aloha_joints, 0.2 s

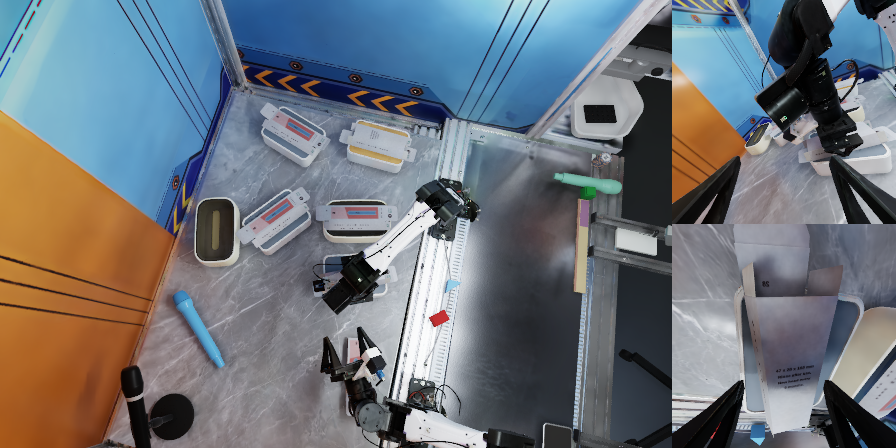R joints 54 119 102 -79 7 31, 239 -19 95, 5 -15 -99, 37 -91 16, 82. L joints -3 52 15 40 59 26, 240 147 229, 47 -88 3, -76 -43 -49, 92. Camera 250 190 1299, 6 -28 -96, -98 -20 0
[-0.051, 0.908, 0.256, 0.706, 1.023, 0.459, 0.99, 0.941, 2.070, 1.777, -1.380, 0.120, 0.548, 0.88]

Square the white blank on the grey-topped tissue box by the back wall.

[-0.051, 0.908, 0.256, 0.706, 1.023, 0.459, 1.00, 0.938, 2.072, 1.730, -1.329, 0.120, 0.545, 0.80]
